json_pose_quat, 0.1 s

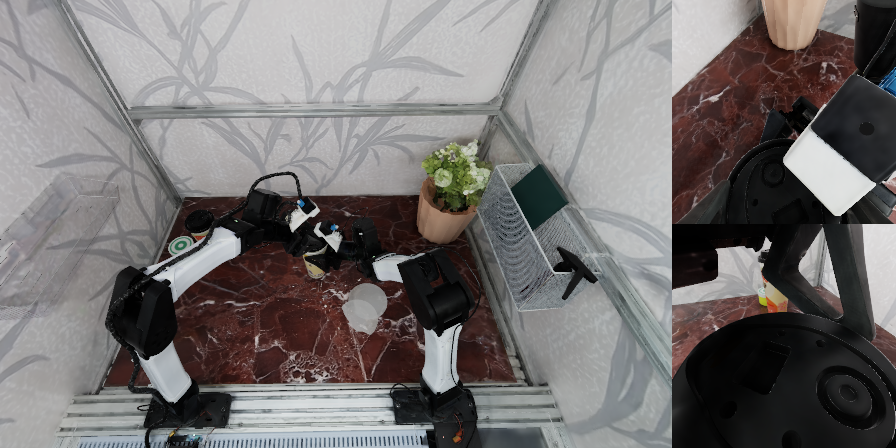R 401 -1 141, 30 91 -27, 95 -32 0, 80. L 401 1 207, 34 -73 -59, -90 -43 1, 74. Camera -124 -66 894, 63 0 -77, -2 -100 -1
{"right": {"position": [0.401, -0.001, 0.141], "rotation": [0.354, -0.646, -0.465, -0.490], "gripper": 0.080}, "left": {"position": [0.401, 0.001, 0.207], "rotation": [0.247, 0.755, -0.474, 0.380], "gripper": 0.074}}

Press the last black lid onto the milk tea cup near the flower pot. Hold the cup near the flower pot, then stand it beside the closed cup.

{"right": {"gripper": 0.078}, "left": {"position": [0.401, 0.002, 0.205], "rotation": [0.247, 0.756, -0.473, 0.378], "gripper": 0.073}}
